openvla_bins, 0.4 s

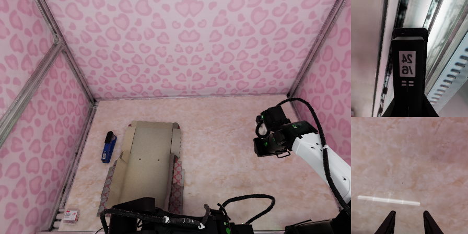R 337 128 819, 2 34 94, 99 -13 3, 35. L 122 454 737, 2 64 77, 30 73 -61, 25. Camera 897, -5 -63 -78

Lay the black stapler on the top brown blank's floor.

128 128 128 128 128 128 104 124 90 84 127 125 123 55
